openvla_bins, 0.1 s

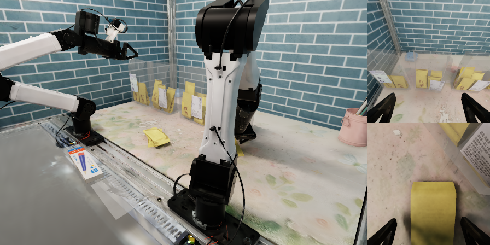R 157 66 757, -11 62 78, 98 -5 18, 88. L -227 -281 894, 66 -2 75, 74 22 -64, 92. Camera 377, 0 -92 -39

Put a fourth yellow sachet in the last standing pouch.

128 128 128 127 128 129 244 128 128 128 128 128 128 255
